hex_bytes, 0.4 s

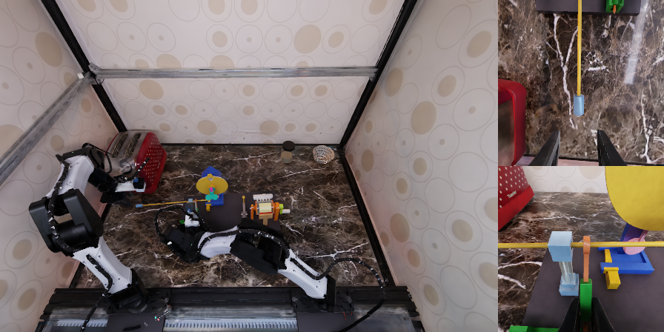R -210 825 420, -7 39 92, 100 0 8, 9. L -456 737 441, 28 96 2, 9 0 -100, 37. Camera 885, 0 77 64, 100 0 0

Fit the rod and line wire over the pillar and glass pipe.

800800800800800800FFF81481095181C7F78269BB
